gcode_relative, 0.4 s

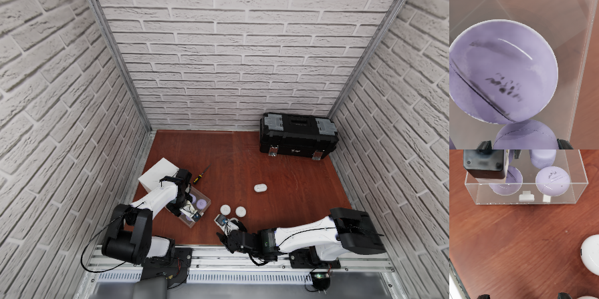R 91 77 80, 47 61 -63, 80 -60 1, 43. L 197 274 27, 0 7 -100, -80 60 4, 42. Camera -121 81 877, 63 -1 -78, 0 -100 2

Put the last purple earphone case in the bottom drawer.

T1 G91 G1 X0.2 Y0.1 Z0.7 A0.1 B-0.1 C-0.1 S43.6
T2 G91 G1 X0.4 Y-0.1 Z-0.7 A0.1 B0.4 C0.0 S57.5
